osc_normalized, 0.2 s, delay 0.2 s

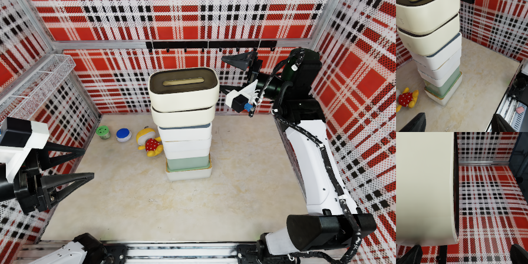R 380 -141 524, 43 90 2, -2 -1 100, 88. L 117 166 494, 53 -74 -41, -81 -58 -1, 62. Camera -53 -65 795, 64 0 -77, -1 -100 -1

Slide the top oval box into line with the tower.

[0.001, -0.005, 0.000, 0.000, 0.000, 0.000, -0.85, 0.000, 0.000, 0.000, 0.000, 0.000, 0.000, -0.32]
